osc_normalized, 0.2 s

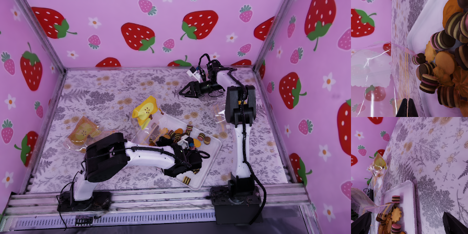R 469 -121 107, -1 91 -41, 49 -36 -80, 90. L 228 -8 102, 87 26 -42, -39 -15 -91, 2. Camera -182 -36 913, 54 -4 -84, -4 -100 2

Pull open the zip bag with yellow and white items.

[0.000, 0.000, 0.000, 0.000, 0.000, 0.000, -0.95, 0.000, -0.003, 0.005, 0.000, 0.000, 0.000, 1.00]
